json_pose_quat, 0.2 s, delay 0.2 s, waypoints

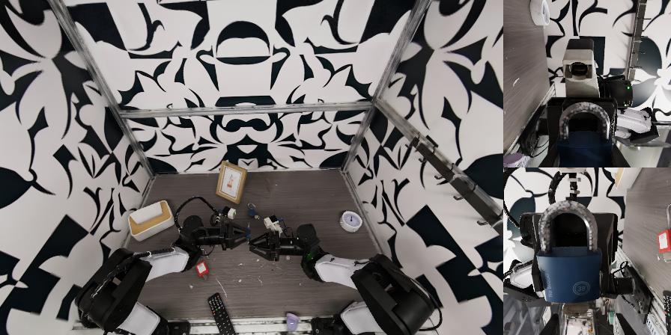R 218 -17 200, 5 100 -3, -3 -3 -100, 42. L 255 6 208, 3 -100 -2, 1 -2 100, 37. Camera -62 -17 877, 70 0 -72, -2 -100 -2
{"right": {"position": [0.218, -0.017, 0.200], "rotation": [0.696, -0.717, 0.029, -0.008], "gripper": 0.042}, "left": {"position": [0.255, 0.006, 0.208], "rotation": [0.701, 0.713, 0.014, 0.004], "gripper": 0.037}}

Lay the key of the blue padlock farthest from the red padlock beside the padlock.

{"right": {"position": [0.225, -0.008, 0.207], "rotation": [0.696, -0.717, 0.023, -0.024]}, "left": {"position": [0.255, 0.005, 0.208], "rotation": [0.697, 0.717, 0.010, 0.005], "gripper": 0.000}}
